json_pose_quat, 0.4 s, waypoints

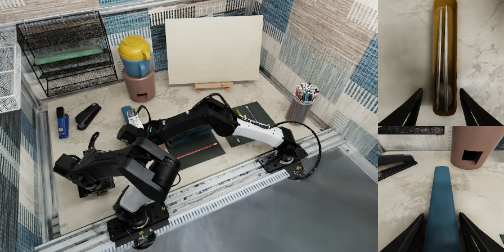R 383 199 17, 89 0 -45, 1 -100 1, 66. L 172 397 24, 41 -2 -91, -7 -100 -1, 68. Camera -382 294 851, 61 -28 -74, -42 -91 0
{"right": {"position": [0.383, 0.199, 0.017], "rotation": [0.001, 0.851, 0.003, 0.525], "gripper": 0.066}, "left": {"position": [0.172, 0.397, 0.024], "rotation": [0.005, 0.977, -0.037, 0.208], "gripper": 0.068}}

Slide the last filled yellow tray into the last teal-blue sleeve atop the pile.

{"left": {"position": [0.168, 0.392, 0.015], "rotation": [0.014, 0.980, -0.035, 0.197]}}
